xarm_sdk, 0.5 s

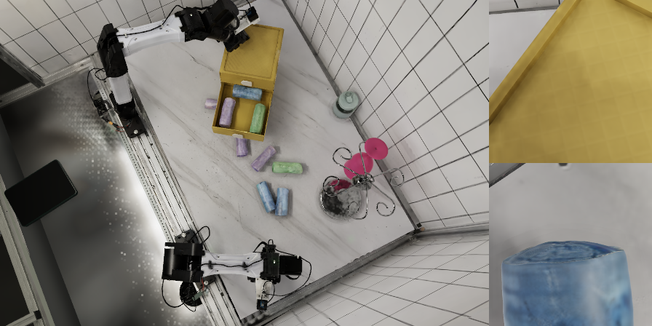R 182 -457 77, -14 -21 -97, -84 54 1, 36. L 486 265 236, 69 -5 -73, -8 -100 0, 0. Camera 163 -364 1391, 10 20 -97, 89 -45 0
right.set_servo_cartesian([181.7, -457.3, 77.3, 179.5, -14.9, -122.4])
right.set_gripper_position(326)
left.set_servo_cartesian([486.4, 264.9, 236.1, -179.7, -43.5, -4.9])
left.set_gripper_position(0)

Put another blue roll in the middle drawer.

right.set_servo_cartesian([220.6, -363.2, 104.0, 182.7, -10.3, -91.7])
right.set_gripper_position(132)
left.set_servo_cartesian([482.8, 264.5, 227.4, -179.8, -41.4, -4.9])
